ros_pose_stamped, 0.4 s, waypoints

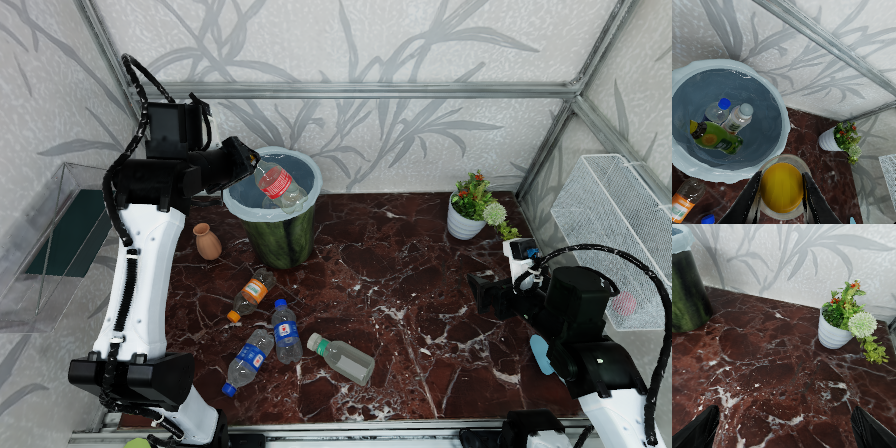R 268 -259 273, 87 23 -43, 27 -96 3, 90. L 422 219 436, 77 -36 -52, -2 -83 56, 28. Camera -109 60 886, 64 -1 -77, -1 -100 0
right_pose: {position: {x: 0.2680, y: -0.2587, z: 0.2730}, orientation: {x: -0.836, y: -0.122, z: -0.532, w: 0.058}}
right_gripper: {position: 0.0901}
left_pose: {position: {x: 0.4215, y: 0.2187, z: 0.4362}, orientation: {x: 0.863, y: 0.118, z: 0.412, w: 0.266}}
left_gripper: {position: 0.0280}

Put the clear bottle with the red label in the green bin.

right_pose: {position: {x: 0.2478, y: -0.2818, z: 0.2373}, orientation: {x: -0.873, y: -0.095, z: -0.475, w: 0.052}}
right_gripper: {position: 0.0912}
left_pose: {position: {x: 0.4245, y: 0.2187, z: 0.4393}, orientation: {x: 0.862, y: 0.113, z: 0.417, w: 0.265}}
left_gripper: {position: 0.0000}
